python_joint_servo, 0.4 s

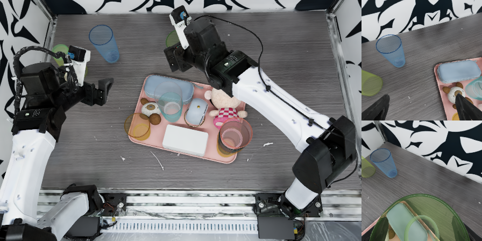R joints 40 106 93 -23 5 3, 431 25 250, 69 44 -57, 55 -84 1, 81. L joints 4 66 51 -23 23 17, 350 267 220, 75 -33 -58, -40 -92 2, 89. Camera 2 1 873, 31 3 -95, 0 -100 -3
right.servo_j([0.696, 1.842, 1.629, -0.400, 0.094, 0.055])
right.gripper.move(0.081)
left.servo_j([0.077, 1.152, 0.892, -0.405, 0.407, 0.290])
left.gripper.move(0.089)

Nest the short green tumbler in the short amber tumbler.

right.servo_j([0.820, 1.795, 1.685, -0.453, 0.218, 0.129])
right.gripper.move(0.075)
left.servo_j([0.186, 1.227, 0.962, -0.411, 0.388, 0.296])
left.gripper.move(0.090)
